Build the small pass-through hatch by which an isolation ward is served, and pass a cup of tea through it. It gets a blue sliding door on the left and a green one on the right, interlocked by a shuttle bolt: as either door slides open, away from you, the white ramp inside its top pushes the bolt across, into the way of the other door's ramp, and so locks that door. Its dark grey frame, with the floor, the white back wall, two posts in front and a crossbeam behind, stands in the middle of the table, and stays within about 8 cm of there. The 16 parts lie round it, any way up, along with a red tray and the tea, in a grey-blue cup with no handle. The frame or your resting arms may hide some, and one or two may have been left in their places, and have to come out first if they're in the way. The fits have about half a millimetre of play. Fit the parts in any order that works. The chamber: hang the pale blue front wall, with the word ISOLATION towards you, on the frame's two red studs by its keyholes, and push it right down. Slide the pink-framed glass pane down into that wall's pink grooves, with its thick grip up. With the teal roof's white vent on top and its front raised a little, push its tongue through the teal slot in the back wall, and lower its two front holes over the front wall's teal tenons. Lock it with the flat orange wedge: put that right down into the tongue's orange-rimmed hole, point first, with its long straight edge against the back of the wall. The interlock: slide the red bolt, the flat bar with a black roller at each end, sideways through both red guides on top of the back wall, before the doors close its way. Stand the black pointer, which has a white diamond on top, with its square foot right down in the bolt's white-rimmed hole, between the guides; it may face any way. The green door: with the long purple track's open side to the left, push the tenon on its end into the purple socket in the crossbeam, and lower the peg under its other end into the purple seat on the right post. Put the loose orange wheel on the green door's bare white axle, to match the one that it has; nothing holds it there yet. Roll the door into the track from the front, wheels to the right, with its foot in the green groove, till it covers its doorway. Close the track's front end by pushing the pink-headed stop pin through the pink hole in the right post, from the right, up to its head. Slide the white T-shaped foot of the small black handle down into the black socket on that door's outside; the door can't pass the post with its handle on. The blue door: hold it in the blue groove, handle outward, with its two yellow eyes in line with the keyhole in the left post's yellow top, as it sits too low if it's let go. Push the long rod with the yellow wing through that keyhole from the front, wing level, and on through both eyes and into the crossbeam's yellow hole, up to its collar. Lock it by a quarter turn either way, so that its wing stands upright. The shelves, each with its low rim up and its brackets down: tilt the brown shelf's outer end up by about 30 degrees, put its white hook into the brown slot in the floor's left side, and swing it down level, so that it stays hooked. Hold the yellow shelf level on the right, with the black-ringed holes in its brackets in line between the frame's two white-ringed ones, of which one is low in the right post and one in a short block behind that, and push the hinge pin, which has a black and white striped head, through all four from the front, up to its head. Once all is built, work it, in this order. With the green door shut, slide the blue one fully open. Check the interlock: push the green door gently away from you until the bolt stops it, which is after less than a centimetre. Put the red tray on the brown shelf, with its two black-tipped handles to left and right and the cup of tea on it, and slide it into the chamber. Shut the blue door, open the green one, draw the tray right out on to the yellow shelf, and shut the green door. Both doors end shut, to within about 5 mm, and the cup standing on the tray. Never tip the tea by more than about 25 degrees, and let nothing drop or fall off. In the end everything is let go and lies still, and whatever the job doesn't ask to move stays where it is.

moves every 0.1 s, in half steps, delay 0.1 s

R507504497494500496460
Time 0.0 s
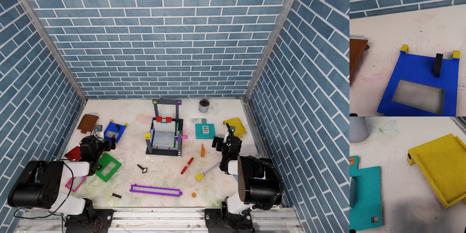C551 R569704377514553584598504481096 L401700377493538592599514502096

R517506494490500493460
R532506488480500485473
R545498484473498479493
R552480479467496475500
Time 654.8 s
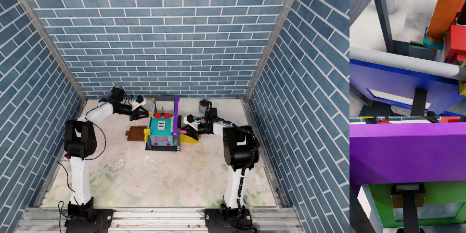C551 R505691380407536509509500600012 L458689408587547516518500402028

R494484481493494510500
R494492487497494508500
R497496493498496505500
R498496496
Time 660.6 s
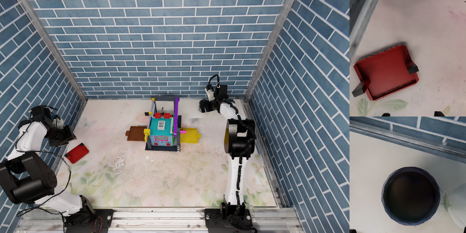C551 R549697433480576561595500531095 L364687360493595531585490552040

L454518453486464513500
L459522457487468510500
L459524457487470510500
L460520465490472511500
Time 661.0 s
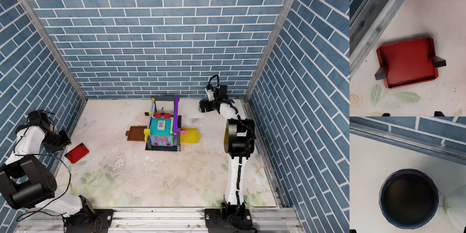C551 R549696434480576562595500530095 L360689354487596525577494563040

L465512476492478510500
L469514481493482510500
L471516485493484510500
L471520485493486510500
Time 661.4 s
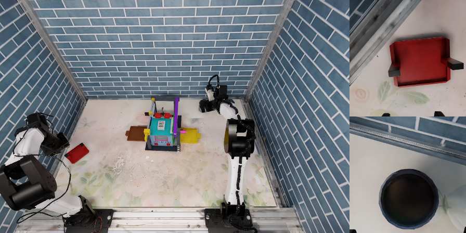C551 R549696434480576562595500530095 L358691351483596523572496569040

L471520485493486510500
L471518485493486510500
L472516486493488508500
L477510488494490507500
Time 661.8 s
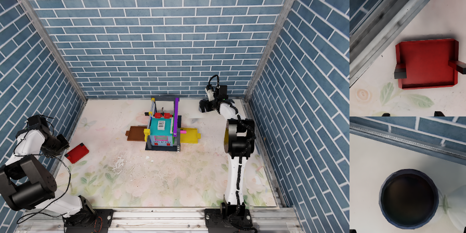C551 R549696434480576562595500530095 L357693350482596522570497571040

L478508490494492507500
L480510489494494507500
L482508489492494506500
L482508489492494506500
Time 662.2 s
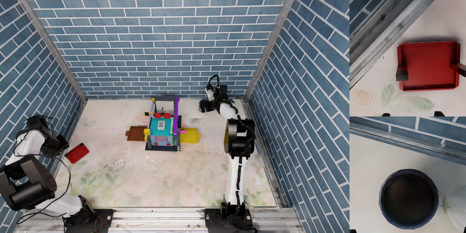C551 R549696434480576562595500530095 L356693350480596522569498572040

L485506491494494505500
L489506494495496502500
L494506496
L497506499
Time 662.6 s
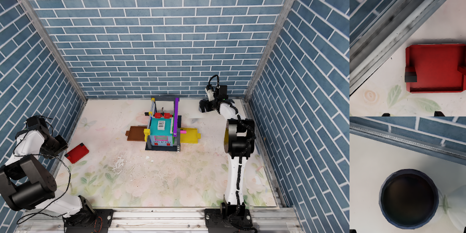C551 R549696434480576562595500530095 L355693349478595520568501574040

L501504502
hold
hold
hold
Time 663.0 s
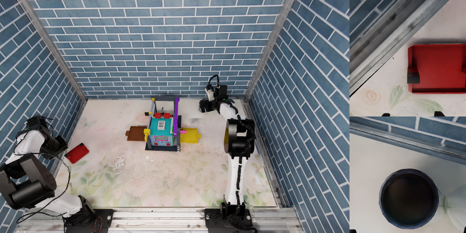C551 R549696434480576562595500530095 L354694349478596518567501574040

L501496502
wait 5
R497506503 L498516505
R496512506498502501500 L495530509
R495518513 L492552512
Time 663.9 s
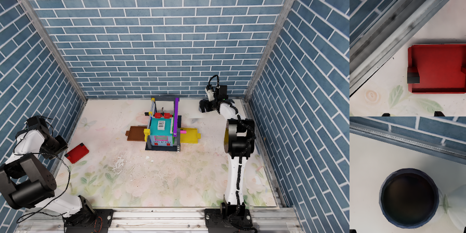C551 R549697434480576562595500530095 L354695350478596518567501574040

R494526520 L491570515
R492528526 L492572510
R491526528 L488564512
R490522531 L488548512
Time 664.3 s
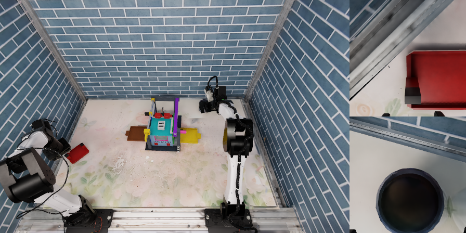C551 R548701436480577561595501531095 L353704351479596517567502574040

R491520535 L490540511
R492520532 L494528505
R495520528 L498520501
R495518524 L501514497
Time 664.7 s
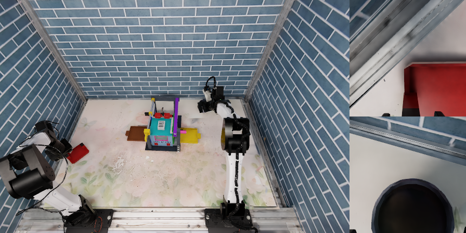C551 R547705440479577561595501531095 L351707353478596519567501574040

R496512521 L502514495
R498510521 L503514492
R498510521 L505516491
R496512521 L503512492
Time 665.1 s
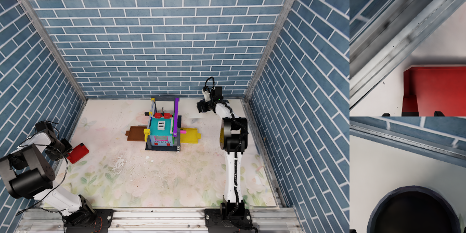C551 R546706442479576561595501531095 L352709352478596518567501574040

R497514519 L503506497
R498514514
R500510509
R501506508
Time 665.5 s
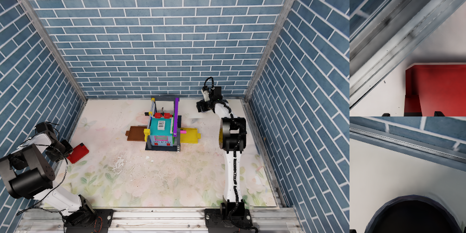C551 R546708443479576561595501531095 L351709352478596518567501574040

R501504508
R501502508
R501504506
R502506504
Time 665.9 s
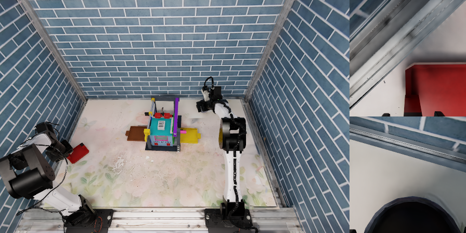C551 R546708444480576562595501530095 L352709352478596518567501574040

R501504502
hold
hold
hold
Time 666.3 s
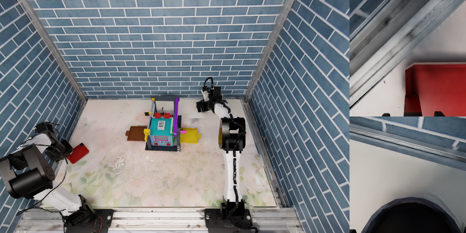C551 R546708444481577561596501529095 L352709352478596518567501574040

hold
R499498503500498500460 L500500500500500500460
R498498501500498500460 L500500500500500500460
R500500500500498500460 L500500500500500500482
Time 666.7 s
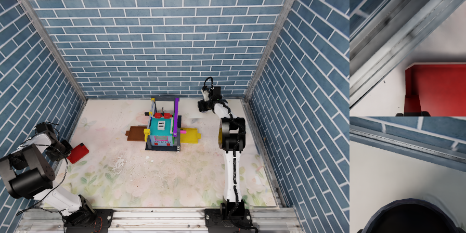C551 R546708445481576562596501529067 L352709352478596519567501574015

R499500498500498500460 L500500500500500500485
R499500498500498500460 L500500500500500500485
R499500498500498500460 L500500500500500500485
hold
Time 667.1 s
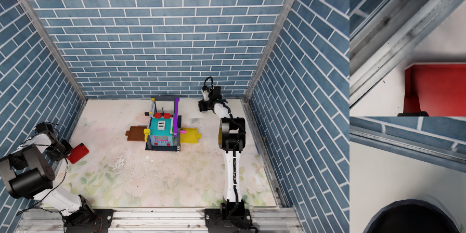C551 R546708444481576562596500530067 L352709352478596519567501574016

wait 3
R498488496 L502496499
R498474495 L504492500
R497454488 L504486500
R499436483 L504480500
R502412466 L504470500
R505388454 L504462500
R503390463507502501490 L503462501
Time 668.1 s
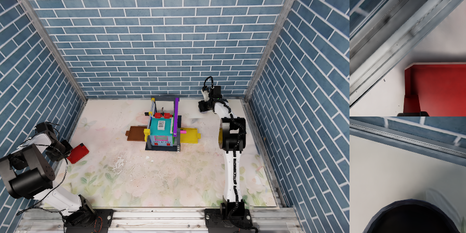C551 R546707440480580557595502530067 L352709351479596517567502574016

R502380460513500501490 L501452506
R502380451516500502490 L496444511506500504490
R503386439515500500490 L495436513507502506490
R504384437518500501490 L496436515509502505490
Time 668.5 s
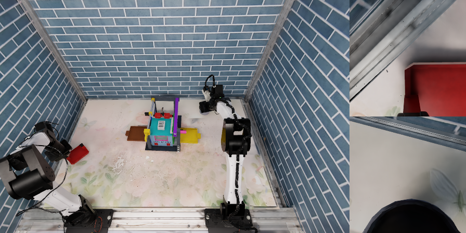C551 R546698429480582554595503530067 L352705351480597516567502574016

R505388434520502500490 L499438513506502504490
R505396434520502500490 L501440513506502504490
R505406434521500502490 L506440517506504504490
R503412435521500502490 L511442519506506504490
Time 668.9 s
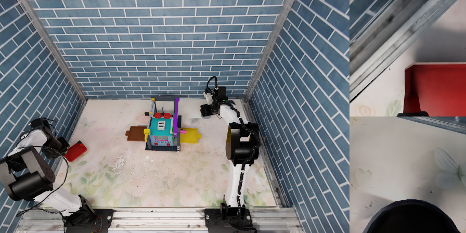C551 R546692417480582554595503530067 L352700351480597516567502574016

R503420433521500502490 L513442523506508504490
R499426430520498500490 L524444533507512506490
R495430430522494501490 L532446541507514506490
R491436432522492501490 L536450545507516506490
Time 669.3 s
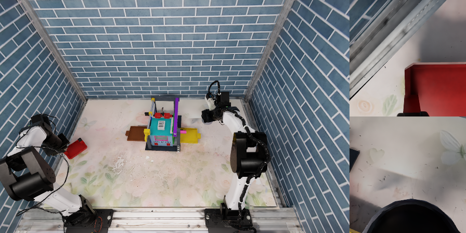C551 R545689403479582554595504531067 L355696355480596517571502570016

R487440431521490502490 L546454554507520506490
R483444433520488500490 L553462559506522504490
R480448432520486500490 L563468566506526504490
R485452456520490500490 L542478549503518503490
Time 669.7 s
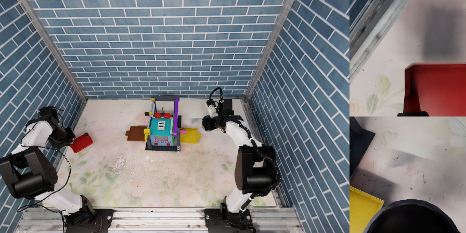C551 R544686389477581554593503535067 L364691363481596523580501560016

R480458456518486501490 L545484546503516503490
R475464450516484502490 L552486547501518502490
R469468431514482502490 L564482559503522503490
R472464449514486502490 L551482549503518503490
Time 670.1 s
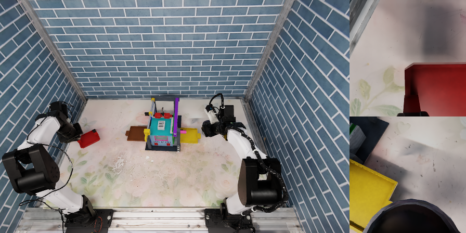C551 R541686379473580553591503542067 L374690371485596525587501549016

R469464450514484502490 L553482544503518503490
R465472448514484502490 L557482542503518503490
R460482430512480501490 L569480550505522502490
R469478446512484501490 L557482542505518502490
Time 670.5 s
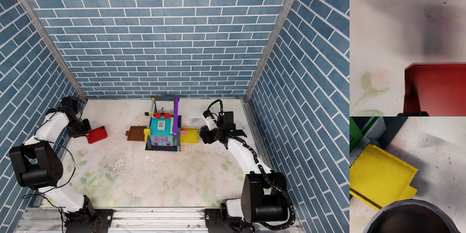C551 R536685369468580552587503550067 L384689377487595527592501540016

R464476450512484501490 L558480535503518503490
R460480450510484502490 L564478535503518503490
R451488435508482503490 L575476541505522502490
R465486452508486503490 L561480534505518502490
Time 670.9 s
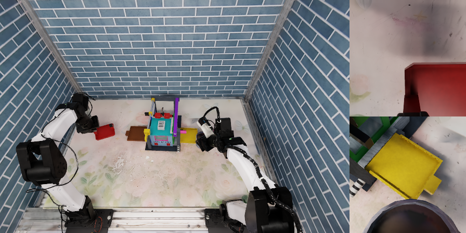C551 R530685361464579549582502557067 L393688381490595529595501531016

R462488456508488503490 L563480527503516503490
R454490457508488503490 L566480525503518503490
R441494448508486503490 L579476528503520503490
R459488464508492503490 L564478524505516502490
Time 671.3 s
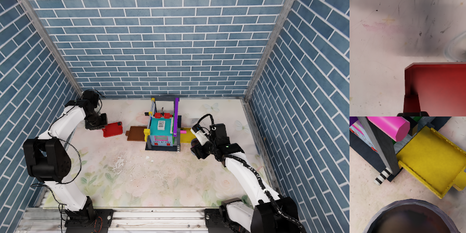C551 R522687352459579545576502565067 L404686384493595530598501520016

R462490473509496505490 L564480519503516503490
R456494476509498505490 L567480516503516503490
R441498467511494504490 L581478518505520502490
R454488481511498506490 L567482516505516502490
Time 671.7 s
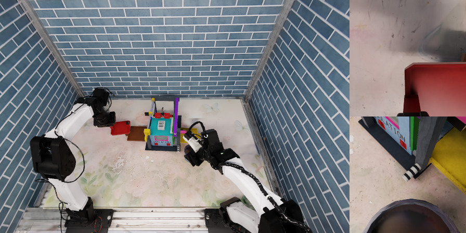C551 R512690344455581539569503573067 L417685386496595532600501508016

R453482493514502507490 L558486511503514501490
R444482497514504507490 L551490510503512501490
R430486490514500507490 L553490511503512501490
R422494492510502508490 L557498509505512502490
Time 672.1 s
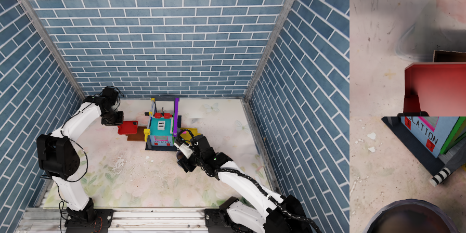C551 R502691338453580537564502577067 L424685387498595532600501501016

R423498500510506508490 L559504509505512502490
R423494504510508508490 L551508512505510502490
R419490510512512512490 L535520515505506502490
R417482516513514514490 L524528515
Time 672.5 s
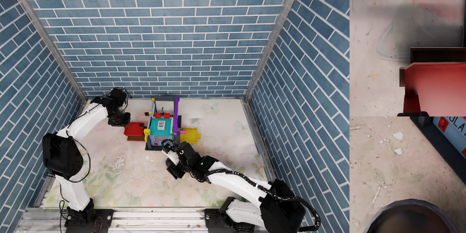C551 R491698333455583533561502579067 L432687386500595532600501494016

R428470526516514517490 L515524513
R431464531517514519490 L510526513
R438464532518514520490 L510524513
R444466532515514519490 L510522513
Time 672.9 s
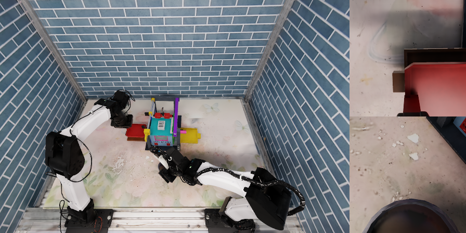C551 R484701333456583534562501579067 L432690386500595532600502494016

R451470529515512518490 L509522511
R457468531515512518490 L510522513
R459468530515510518490 L508520512
R464464527515510518490 L508516512
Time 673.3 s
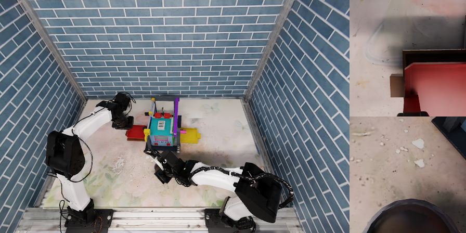C551 R480704333456583535563501578067 L433694386500595532600502494016

R467464528515508518490 L507508510
R469466527514508516490 L507504510
R469470527512508517490 L507502510
R470474525511508515490 L508502507
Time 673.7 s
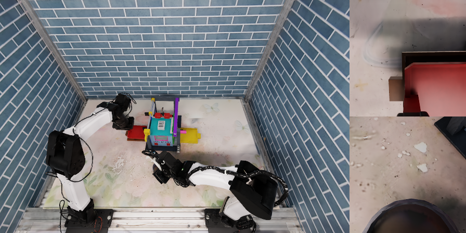C551 R478705333455582536563501578067 L433694387500595533600502494016

R470470522512508517490 L508504507
R473466523512508517490 L505504506
R476462524513508514490 L502502505
R480462524513508514490
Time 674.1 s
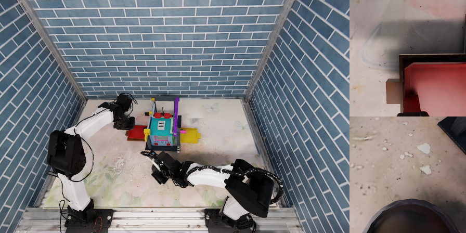C551 R476706333454581536563501578067 L434695388500594533600502495016

R481464522510508513490
R481462522510508513490
R481462522510508513490
R482464519510506513490
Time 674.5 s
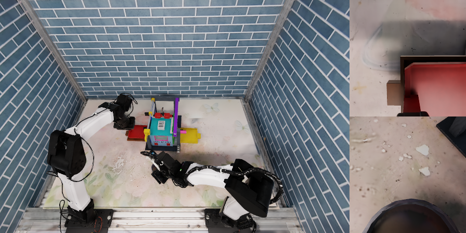C551 R476705334454581538564501577067 L434695388499594534600503495016

R487472515509504509490
R493480508505502506490
R497488503
R498490501
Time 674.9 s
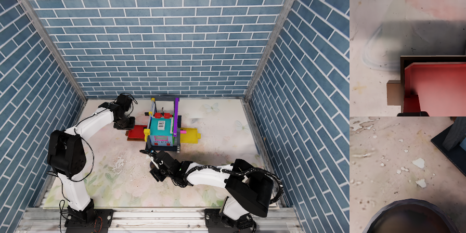C551 R474703336452578541566501575067 L434695388499594534600503495016

R500492500
R500492500
R500494500
hold
hold
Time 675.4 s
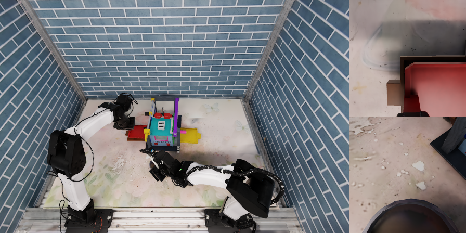C551 R474702336451577542566501575067 L434695388499594534600503495016

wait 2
R502512499 L502502499499502498490
R502522499 L504504498497504499490
R499522498 L504504498
R501530497 L504506498
R506542495 L504506498
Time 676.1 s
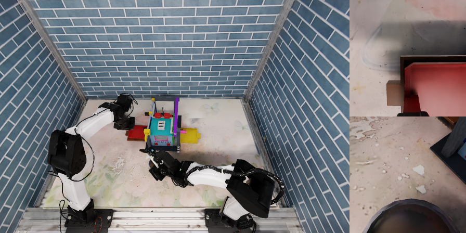C551 R473700337450575543566501575067 L434696388499594533600503495016

R508550494498500495490 L504506498
R512552492497500493490 L504504498
R514554492494500492490 L504510498
R512550492494500492490 L504514498
